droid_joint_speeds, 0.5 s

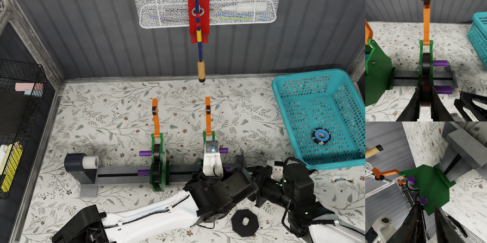R joints 18 79 21 34 -32 99, 298 -104 121, 55 76 -36, -52 -3 -85, 30. L joints -62 109 80 -34 -43 -53, 310 -29 143, 76 3 -65, 3 -100 -1, 18. Camera -16 -7 924, 53 7 -85, 2 -100 -7

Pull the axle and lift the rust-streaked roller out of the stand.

[0.01, 0.01, -0.01, 0.02, 0.02, 0.00, 0.67, 0.00, 0.00, 0.00, 0.00, 0.00, 0.00, 0.84]
